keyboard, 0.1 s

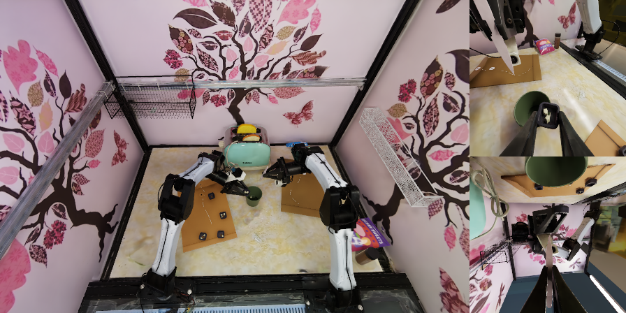R 132 692 494, -98 19 -12, 12 -1 -99, 9. L 37 776 464, 86 38 -33, -35 -2 -94, 31. Camera 907, 0 76 65, 100 0 0

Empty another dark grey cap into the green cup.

R> a4 f1 s3 q1 x9 L> d5 f1 w1 x11
